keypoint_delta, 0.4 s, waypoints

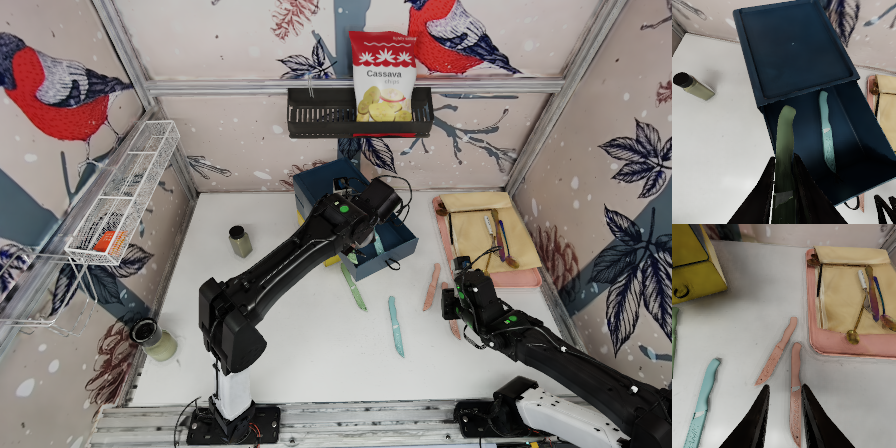R 303 776 411, -3 69 73, 100 -3 6, 34. L 26 615 486, -8 78 62, 98 -5 19, 17. Camera 883, 0 77 64, 100 -1 0

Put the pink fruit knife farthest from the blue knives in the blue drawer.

R523550489495493507504495506 L552504503478498499513497503
